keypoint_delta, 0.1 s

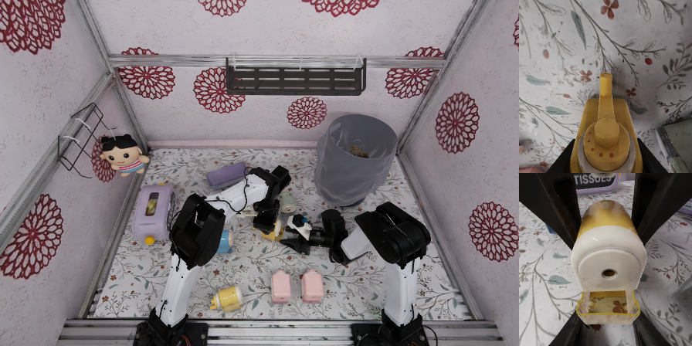R 91 861 440, -90 36 26, 29 1 96, 47. L 30 820 458, 9 100 -2, 26 -1 96, 47. Camera 879, 0 76 65, 100 0 0

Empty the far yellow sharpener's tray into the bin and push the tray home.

R482500510502500500497500492 L500510500496500490502500510
